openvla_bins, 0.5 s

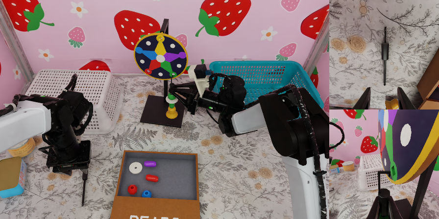R 31 -62 814, -92 -30 23, 38 -67 64, 14. L -237 166 708, 0 68 73, 99 -10 10, 39. Camera 714, 0 -69 -73

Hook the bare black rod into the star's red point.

128 126 128 128 128 128 0 128 128 128 128 128 128 108
